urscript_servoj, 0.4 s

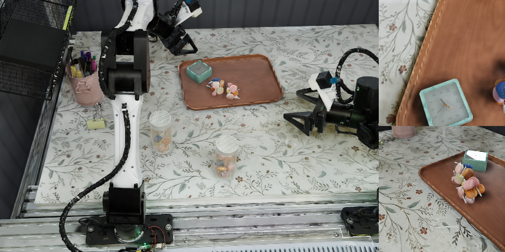R joints 12 79 14 46 -44 -13, 280 -121 119, 51 83 -21, 85 -53 -1, 90. L joints -5 131 121 -55 42 54, 519 151 148, 27 -67 -69, -93 -37 0, 82. Camera -399 182 861, 64 -3 -77, -4 -100 0
servoj([0.2105, 1.3718, 0.2472, 0.8033, -0.7766, -0.2267]) # right
rq_move(7) # right
servoj([-0.0807, 2.2851, 2.1153, -0.9605, 0.7293, 0.9409]) # left
rq_move(29) # left

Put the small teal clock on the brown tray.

servoj([-0.0800, 2.2961, 2.1236, -0.9743, 0.7264, 0.9447]) # left
rq_move(28) # left
